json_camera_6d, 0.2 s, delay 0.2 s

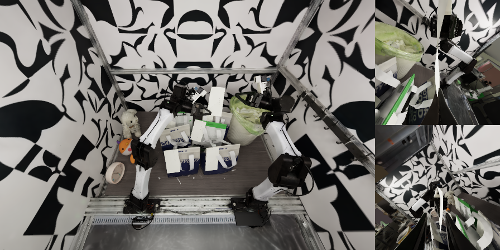R 245 -143 639, -95 -30 8, 16 -25 96, 34. L 111 -63 692, 96 27 -4, -10 23 -97, 0. Camera 893, 1 -63 -78
{"right": {"position": [0.245, -0.143, 0.639], "rotation": [0.264, -0.922, -0.283, 0.156, -0.249, 0.956], "gripper": 0.034}, "left": {"position": [0.111, -0.063, 0.692], "rotation": [0.251, -0.935, -0.250, -0.104, 0.230, -0.968], "gripper": 0.000}}

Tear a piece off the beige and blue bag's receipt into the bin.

{"right": {"position": [0.245, -0.143, 0.639], "rotation": [0.264, -0.922, -0.283, 0.156, -0.249, 0.956], "gripper": 0.033}, "left": {"position": [0.114, -0.064, 0.681], "rotation": [0.243, -0.927, -0.284, -0.145, 0.255, -0.956], "gripper": 0.000}}
